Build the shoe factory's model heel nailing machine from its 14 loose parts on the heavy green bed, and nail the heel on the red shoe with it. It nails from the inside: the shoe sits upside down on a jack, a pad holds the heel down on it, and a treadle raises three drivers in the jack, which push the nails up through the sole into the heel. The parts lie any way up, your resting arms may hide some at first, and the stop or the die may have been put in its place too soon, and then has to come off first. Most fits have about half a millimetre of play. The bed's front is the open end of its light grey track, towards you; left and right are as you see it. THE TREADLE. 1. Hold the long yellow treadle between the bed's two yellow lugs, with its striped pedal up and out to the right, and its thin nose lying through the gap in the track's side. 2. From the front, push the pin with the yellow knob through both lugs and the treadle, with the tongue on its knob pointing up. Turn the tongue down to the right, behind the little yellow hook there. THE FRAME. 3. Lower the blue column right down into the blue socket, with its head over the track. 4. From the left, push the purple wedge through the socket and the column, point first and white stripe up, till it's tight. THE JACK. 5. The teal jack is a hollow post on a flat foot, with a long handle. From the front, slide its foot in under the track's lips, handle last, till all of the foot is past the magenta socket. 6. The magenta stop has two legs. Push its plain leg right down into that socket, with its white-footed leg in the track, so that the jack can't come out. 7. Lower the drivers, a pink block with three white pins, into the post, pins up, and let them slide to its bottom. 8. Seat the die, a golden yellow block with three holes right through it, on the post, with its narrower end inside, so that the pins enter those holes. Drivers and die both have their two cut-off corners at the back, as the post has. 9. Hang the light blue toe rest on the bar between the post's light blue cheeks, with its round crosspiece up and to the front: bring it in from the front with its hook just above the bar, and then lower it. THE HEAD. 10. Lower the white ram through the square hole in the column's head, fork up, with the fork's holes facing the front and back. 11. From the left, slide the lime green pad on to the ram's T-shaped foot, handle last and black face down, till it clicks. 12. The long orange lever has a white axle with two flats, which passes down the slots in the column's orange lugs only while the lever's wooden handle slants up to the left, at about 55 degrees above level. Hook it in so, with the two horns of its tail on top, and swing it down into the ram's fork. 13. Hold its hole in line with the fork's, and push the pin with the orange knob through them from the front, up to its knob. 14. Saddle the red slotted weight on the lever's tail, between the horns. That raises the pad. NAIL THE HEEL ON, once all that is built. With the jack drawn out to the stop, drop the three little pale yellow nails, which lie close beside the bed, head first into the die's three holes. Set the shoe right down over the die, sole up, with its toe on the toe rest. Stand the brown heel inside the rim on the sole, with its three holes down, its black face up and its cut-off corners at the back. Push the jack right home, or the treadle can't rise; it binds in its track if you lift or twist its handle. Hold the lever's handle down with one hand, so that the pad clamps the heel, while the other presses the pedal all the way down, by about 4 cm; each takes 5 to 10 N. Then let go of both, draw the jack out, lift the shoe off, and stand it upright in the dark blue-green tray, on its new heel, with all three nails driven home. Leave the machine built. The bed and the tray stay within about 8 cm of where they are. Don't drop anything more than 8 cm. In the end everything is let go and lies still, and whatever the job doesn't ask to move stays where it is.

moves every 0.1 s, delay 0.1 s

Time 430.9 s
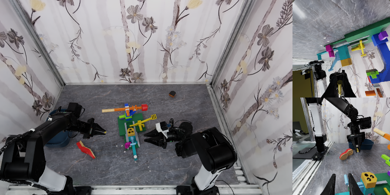C550 R497679334400497492491500600018 L444697352577564506512476596008

R487522496501517489505
R482534512501519484505
R475532515505517479500
R471527521509515477500
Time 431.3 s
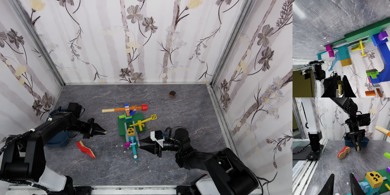C550 R492682329400505505505497600023 L443697352577564506512476596008

R467519530511513478500
R466515531511510479500
R469514528509507481500
R469510526508505484500
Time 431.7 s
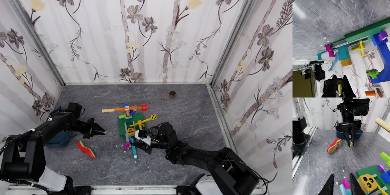C550 R481685337404524517513485598023 L443697352576564506512476596008

R467506524508503487500
R464503522508502490500
R465502519507501493500
R469502516506500496500
